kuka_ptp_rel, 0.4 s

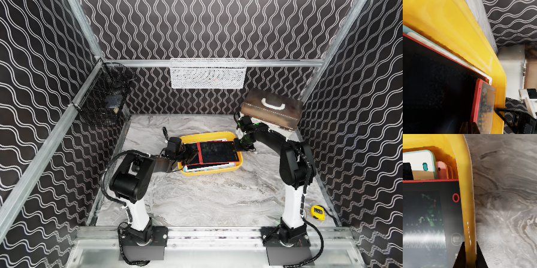R joints 18 119 92 -48 -5 13, 425 -149 58, 20 16 -97, 11 -98 -14, 8. L joints -20 105 46 24 26 -67, 402 89 70, 55 -65 -52, 26 -46 85, 6. Camera -119 58 882, 62 0 -78, 1 -100 0

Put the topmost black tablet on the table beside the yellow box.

R: PTP_REL {A1 -0.85, A2 2.22, A3 2.52, A4 -2.56, A5 -2.20, A6 -2.28}
R: GRIP(0.0)
L: PTP_REL {A1 1.04, A2 1.78, A3 -0.01, A4 -2.18, A5 0.83, A6 5.63}
L: GRIP(19.4)
